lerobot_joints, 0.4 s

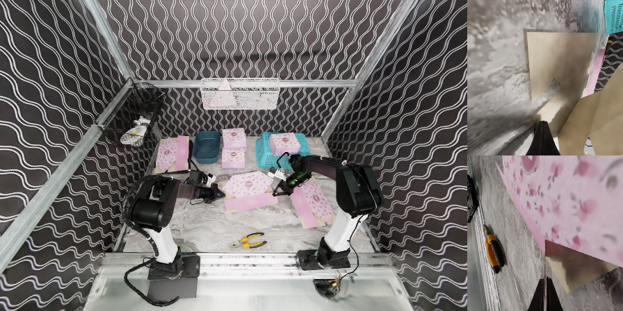R joints 7 109 68 -59 -45 -46, 277 -153 64, -22 68 -69, 67 -41 -62, 2. L joints -13 108 43 2 50 -33, 307 109 16, 12 -80 -59, 9 -58 81, 0. Camera -60 72 799, 63 -3 -78, -5 -100 0
{"right_j1.pos": 7.0, "right_j2.pos": 109.0, "right_j3.pos": 67.7, "right_j4.pos": -59.4, "right_j5.pos": -44.8, "right_j6.pos": -46.2, "right_grip.pos": 2, "left_j1.pos": -12.5, "left_j2.pos": 107.6, "left_j3.pos": 42.9, "left_j4.pos": 1.6, "left_j5.pos": 49.6, "left_j6.pos": -33.4, "left_grip.pos": 0}

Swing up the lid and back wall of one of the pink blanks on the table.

{"right_j1.pos": 7.2, "right_j2.pos": 88.6, "right_j3.pos": 45.4, "right_j4.pos": -33.7, "right_j5.pos": -44.9, "right_j6.pos": -46.5, "right_grip.pos": 0, "left_j1.pos": -13.0, "left_j2.pos": 107.6, "left_j3.pos": 41.6, "left_j4.pos": 3.0, "left_j5.pos": 49.6, "left_j6.pos": -34.6, "left_grip.pos": 0}
